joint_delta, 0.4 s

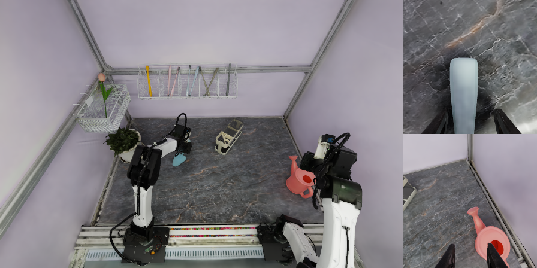R joints -20 46 66 -56 1 -1, 230 -393 301, 76 -29 -58, -36 -93 0, 35. L joints -18 120 81 -21 1 2, 475 147 21, 45 -18 -87, -34 -94 1, 52. Camera -114 54 884, 63 -1 -78, -1 -100 0

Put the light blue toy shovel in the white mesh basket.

R500500500500500500501 L505506488520499511448
